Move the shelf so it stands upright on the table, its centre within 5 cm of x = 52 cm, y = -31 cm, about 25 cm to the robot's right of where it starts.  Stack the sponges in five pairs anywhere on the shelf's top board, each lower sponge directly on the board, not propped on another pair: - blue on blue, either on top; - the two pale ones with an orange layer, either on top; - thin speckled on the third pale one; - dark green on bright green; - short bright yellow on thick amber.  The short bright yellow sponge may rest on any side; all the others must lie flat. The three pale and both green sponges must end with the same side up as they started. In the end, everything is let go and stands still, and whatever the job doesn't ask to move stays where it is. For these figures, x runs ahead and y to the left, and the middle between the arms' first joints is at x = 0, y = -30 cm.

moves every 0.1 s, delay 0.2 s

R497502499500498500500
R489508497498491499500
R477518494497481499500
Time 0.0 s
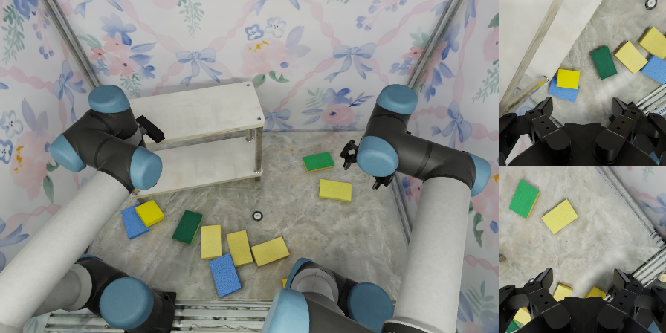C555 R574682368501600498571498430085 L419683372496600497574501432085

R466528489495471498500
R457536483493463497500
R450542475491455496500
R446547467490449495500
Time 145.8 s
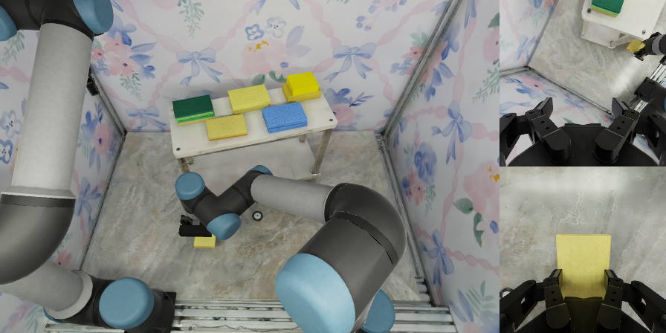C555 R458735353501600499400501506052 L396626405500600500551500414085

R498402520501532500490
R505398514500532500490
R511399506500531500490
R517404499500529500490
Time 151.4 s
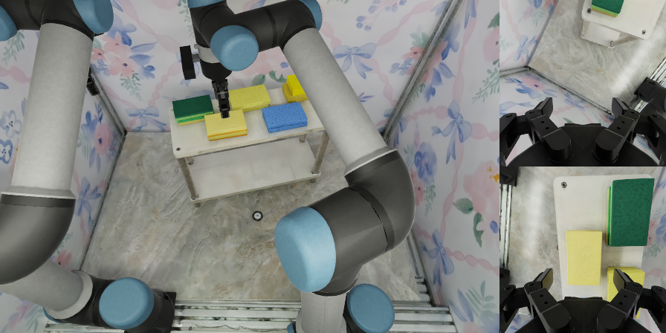C555 R478643402501600500478500598084 L396626405500600500551500414085

hold
hold
hold
hold
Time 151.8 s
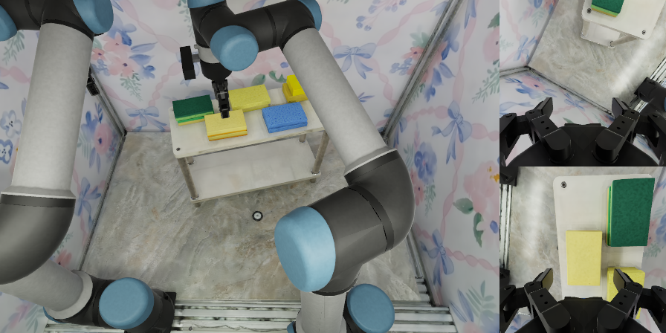C555 R478643402501600500478500598084 L396626405500600500551500414085

hold
hold
hold
hold
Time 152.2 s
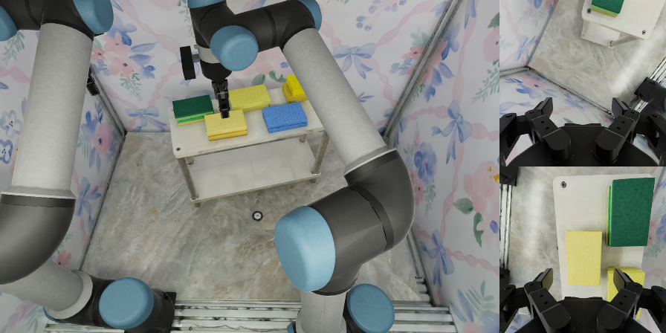C555 R478644402501600500478501598084 L396626405500600500551500414085

hold
hold
hold
hold
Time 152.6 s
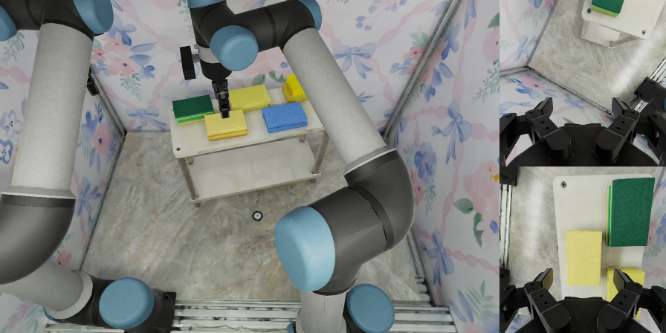C555 R478644402501600500478501598084 L396626405500600500551500414085

done
